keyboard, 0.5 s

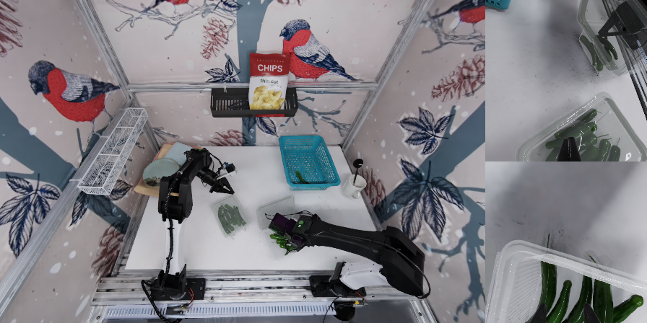R 216 840 295, 17 91 37, 58 21 -79, 26. L -53 774 463, 80 52 -31, -9 -41 -91, 0. Camera 898, 0 77 64, 100 0 0

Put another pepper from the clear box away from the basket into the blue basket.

R> d1 f20 w5 i1
